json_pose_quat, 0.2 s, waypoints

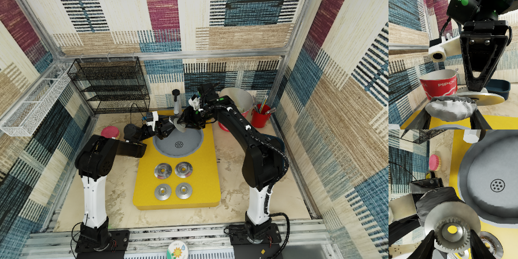R 400 -33 248, 23 72 -66, 10 -69 -72, 42. L 425 11 235, 20 -94 26, -96 -25 -16, 45. Camera -147 -75 853, 64 -1 -77, -4 -100 -2
{"right": {"position": [0.400, -0.033, 0.248], "rotation": [0.394, -0.910, -0.002, -0.127], "gripper": 0.042}, "left": {"position": [0.425, 0.011, 0.235], "rotation": [0.447, 0.439, -0.421, 0.656], "gripper": 0.045}}

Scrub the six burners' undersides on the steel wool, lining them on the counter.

{"right": {"position": [0.416, -0.036, 0.239], "rotation": [0.400, -0.908, -0.013, -0.121], "gripper": 0.028}, "left": {"position": [0.426, 0.011, 0.238], "rotation": [0.445, 0.437, -0.420, 0.659], "gripper": 0.041}}
